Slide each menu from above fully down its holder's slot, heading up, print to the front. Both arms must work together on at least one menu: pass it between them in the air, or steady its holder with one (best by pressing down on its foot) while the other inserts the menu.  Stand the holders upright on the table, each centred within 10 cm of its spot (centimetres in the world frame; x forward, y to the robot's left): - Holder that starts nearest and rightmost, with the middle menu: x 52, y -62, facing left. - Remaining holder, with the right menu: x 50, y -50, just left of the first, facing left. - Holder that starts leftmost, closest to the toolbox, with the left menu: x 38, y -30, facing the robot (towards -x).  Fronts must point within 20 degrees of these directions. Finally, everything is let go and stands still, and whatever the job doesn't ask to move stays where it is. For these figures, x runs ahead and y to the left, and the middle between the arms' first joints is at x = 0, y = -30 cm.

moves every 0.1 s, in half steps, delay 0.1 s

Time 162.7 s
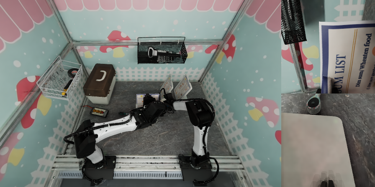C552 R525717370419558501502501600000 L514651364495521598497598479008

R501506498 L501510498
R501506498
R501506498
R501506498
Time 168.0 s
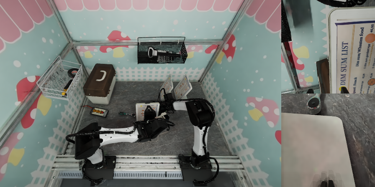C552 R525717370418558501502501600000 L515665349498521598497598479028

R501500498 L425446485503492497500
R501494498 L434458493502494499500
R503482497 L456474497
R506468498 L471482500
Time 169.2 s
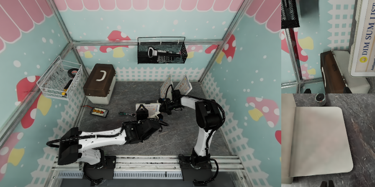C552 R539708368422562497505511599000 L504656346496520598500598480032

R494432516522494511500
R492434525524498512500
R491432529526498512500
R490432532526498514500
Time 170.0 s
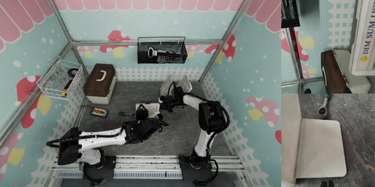C552 R539698369419558499501503600000 L504656346496519598499598480032

R502506501
R502506501
R502506501
R502506501
R502506501
R502506501
R501506502
R501506502
R500506500
R500506500
R500506500
R502506499
R500506500
R500506500
R500504500
hold
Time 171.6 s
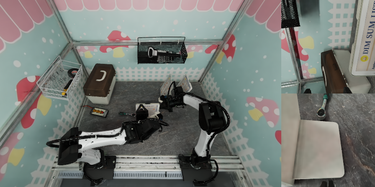C552 R539698369419558500501502600000 L504656346496519598499598480032

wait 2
R524492487500500500514
R547480473500500500511
R562472462500500500523
R562466452501498502514
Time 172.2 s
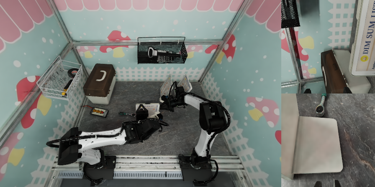C552 R543698370419559501503502600015 L504656346496519598499598480032

R546464448501496502508
R524474452499494502500
R517478454497494505516
R517480456497494505516
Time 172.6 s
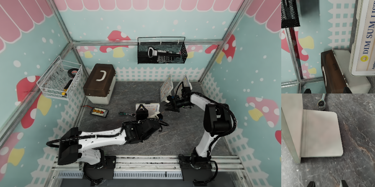C552 R551695366420560502504501600033 L504656346496519598499598480032

R520478459497496505509
R517476462499496504500
R511474464499496504500
R509476464497496505500
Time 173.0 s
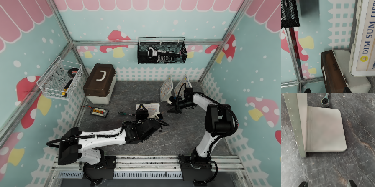C552 R554694364420560502503501600042 L504656346496519598499598480032

R511478466497496505500
R512478468497498505500
R507478471500498506500
R501478475500498506500
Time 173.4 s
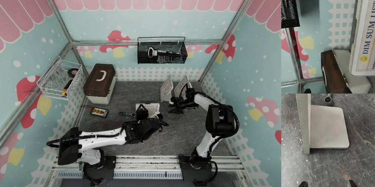C552 R556693363420560501503502600042 L504656346496519598499598480032

R496480476500498506500
R496482476497498505500
R496482476497498505500
R496482476498498507500
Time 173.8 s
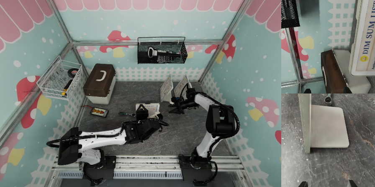C552 R557693362420560501502501600042 L504656346496520598499598480032

R495484481500498506500
R496490486
R498496494
hold
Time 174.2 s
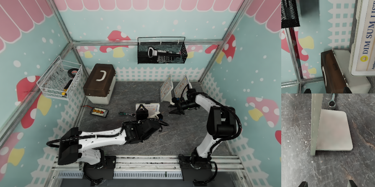C552 R556691360419558501501501600042 L504656346496520598499598480032

hold
hold
hold
hold
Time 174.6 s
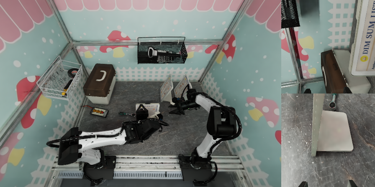C552 R556691359418558500501501600042 L504656346496519598499598480032

hold
hold
hold
hold
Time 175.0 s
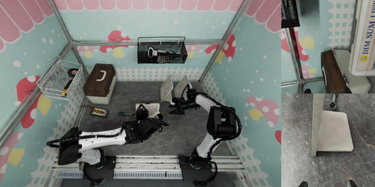C552 R556691359418558500501501600042 L504656346496519598499598480032

hold
hold
hold
hold
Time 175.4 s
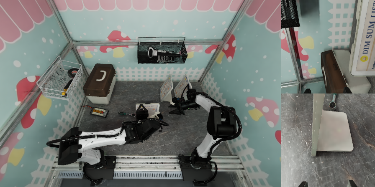C552 R556691359418558500501501600042 L504656346496519598499598480032

hold
hold
hold
hold
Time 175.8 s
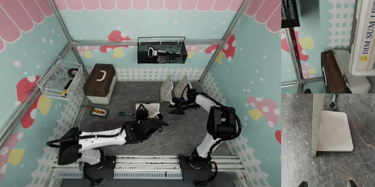C552 R556691359418558500501501600042 L504656346496519598499598480032

done
